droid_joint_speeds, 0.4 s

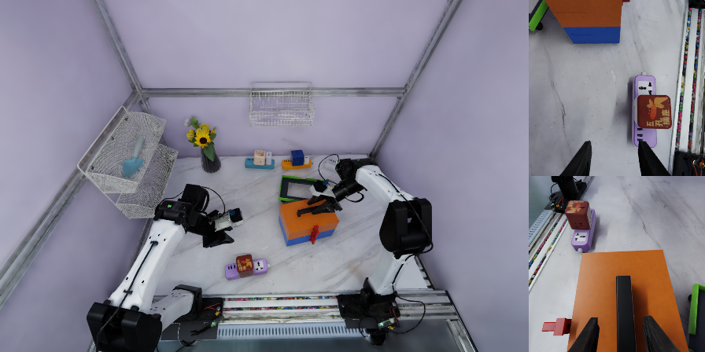R joints 7 106 88 -81 -54 -99, 296 -129 180, -20 79 -58, 98 21 -4, 41. L joints -10 65 62 -73 34 64, 187 172 195, 11 -58 -81, -98 -19 1, 40. Camera -128 63 874, 64 -1 -77, -2 -100 0

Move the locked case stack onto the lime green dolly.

[0.01, 0.01, -0.13, 0.13, -0.04, 0.00, 0.61, 0.00, 0.00, 0.00, 0.00, 0.00, 0.00, 0.57]
